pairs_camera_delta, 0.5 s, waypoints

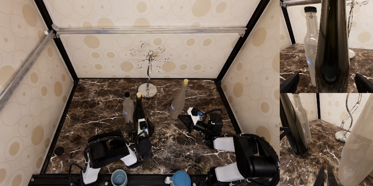R 231 138 867, -79 -36 50, 60 -61 52, 7. L -5 159 835, -21 -75 62, 98 -14 17, 95. Camera 899, 0 -63 -77

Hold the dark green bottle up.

R: position x=+0 y=+0 z=+0 rotation rx=-0.1 ry=+0.1 rz=+0.0 grip=-1 | L: position x=-1 y=-39 z=+30 rotation rx=+0.3 ry=+2.4 rz=+1.1
